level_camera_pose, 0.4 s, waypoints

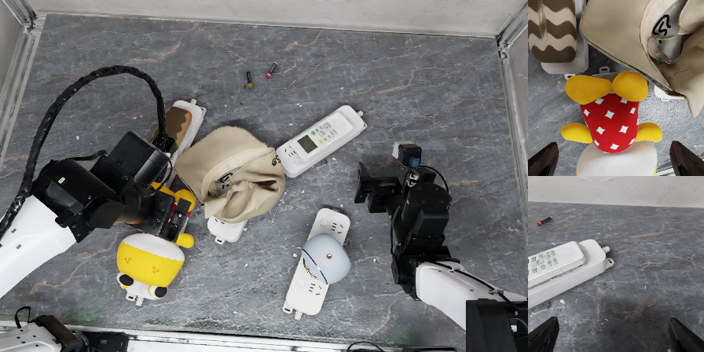R 241 770 299, -7 44 90, 100 2 6, 96. L -186 701 197, 10 97 21, 93 -2 -37, 96. Camera 841, 0 94 34, 100 0 0
R560692325493544590600502506096 L454675299510597521593498463096

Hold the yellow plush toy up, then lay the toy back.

L452676298508598520593500464096
